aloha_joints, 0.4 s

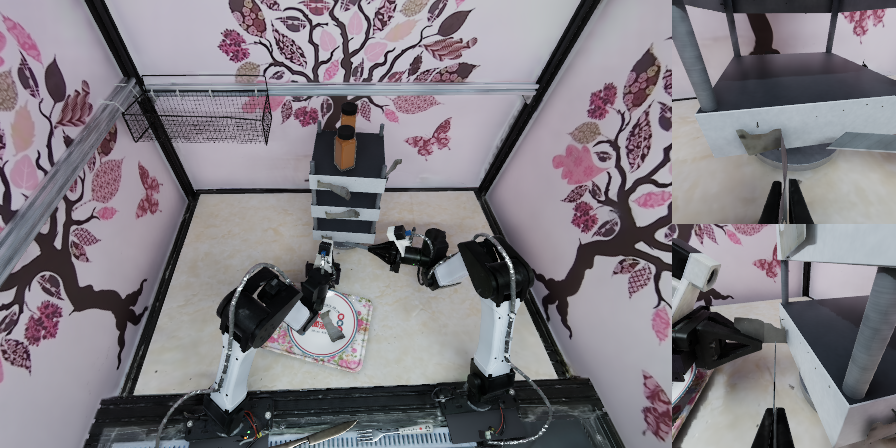R joints 9 121 46 65 -62 -6, 400 -94 97, 32 94 -9, 94 -33 -3, 2. L joints -42 119 41 68 -23 -5, 407 39 81, 94 -30 -15, -31 -95 -2, 5. Camera -112 80 870, 62 -7 -78, -9 -100 2
[-0.741, 2.082, 0.713, 1.189, -0.407, -0.082, 0.06, 0.151, 2.106, 0.802, 1.136, -1.081, -0.109, 0.02]

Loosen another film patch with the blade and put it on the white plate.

[-0.776, 1.891, 0.618, 1.051, -0.406, -0.093, 0.00, -0.026, 1.905, 0.720, 0.978, -1.226, -0.171, 0.00]
